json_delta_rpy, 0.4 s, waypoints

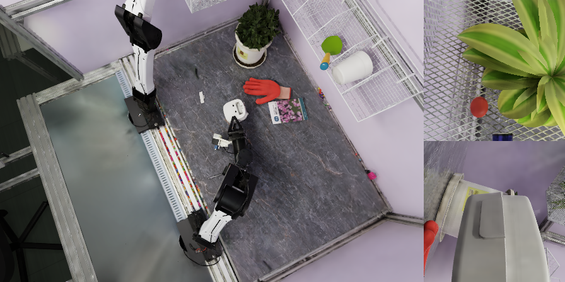R 319 64 88, 31 95 -2, -31 12 94, 39. L 423 520 339, 62 6 -78, 11 -99 1, 31. Camera 117 -124 941, 9 17 -98, 90 -43 0

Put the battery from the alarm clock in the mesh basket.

{"right": {"position": {"x": 0.0, "y": 0.0, "z": -0.1}, "grip": 0.00}, "left": {"position": {"x": -18.3, "y": -22.1, "z": 93.9}, "rotation": {"roll": 1.9, "pitch": -17.5, "yaw": 6.3}}}
